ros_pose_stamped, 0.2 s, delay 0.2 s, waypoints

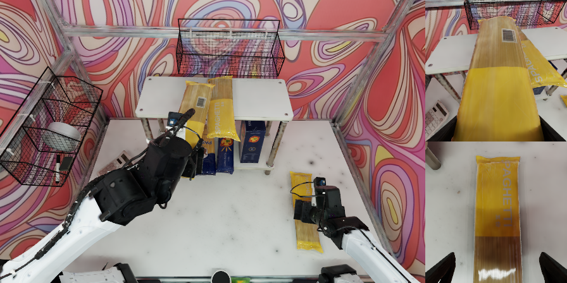R 249 -298 74, 60 -8 -80, -14 -99 0, 93. L 272 119 401, 90 -16 -40, -19 -98 -3, 76. Camera -115 51 891, 63 -1 -78, 0 -100 1
right_pose: {position: {x: 0.2488, y: -0.2983, z: 0.0736}, orientation: {x: 0.946, y: -0.065, z: 0.317, w: 0.020}}
right_gripper: {position: 0.0930}
left_pose: {position: {x: 0.2722, y: 0.1189, z: 0.4012}, orientation: {x: 0.831, y: -0.087, z: 0.547, w: 0.039}}
left_gripper: {position: 0.0762}

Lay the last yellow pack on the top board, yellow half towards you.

right_pose: {position: {x: 0.2468, y: -0.2983, z: 0.0736}, orientation: {x: 0.946, y: -0.065, z: 0.317, w: 0.018}}
right_gripper: {position: 0.0933}
left_pose: {position: {x: 0.2835, y: 0.1366, z: 0.4240}, orientation: {x: 0.806, y: -0.016, z: 0.592, w: 0.011}}
left_gripper: {position: 0.0575}
